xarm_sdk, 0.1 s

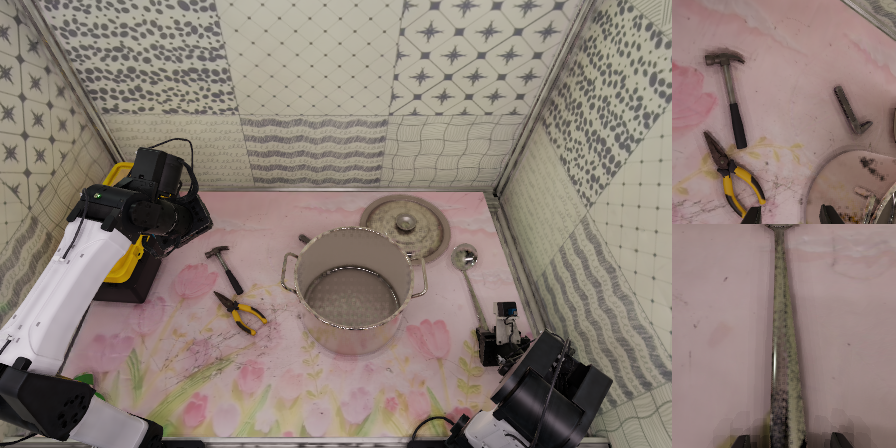R 262 -428 13, 80 5 -60, 6 -100 -1, 41. L 364 211 288, 54 -13 -83, 36 -86 36, 30. Camera -117 -55 884, 63 -1 -77, 0 -100 1
right.set_servo_cartesian([261.9, -427.9, 13.0, -178.7, -53.3, 2.2])
right.set_gripper_position(385)
left.set_servo_cartesian([364.3, 211.2, 287.8, 156.3, -24.8, 33.0])
left.set_gripper_position(282)

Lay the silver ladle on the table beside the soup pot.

right.set_servo_cartesian([258.0, -426.6, 38.4, -178.6, -53.3, 2.6])
right.set_gripper_position(394)
left.set_servo_cartesian([364.4, 211.2, 287.9, 156.2, -24.9, 33.0])
left.set_gripper_position(281)
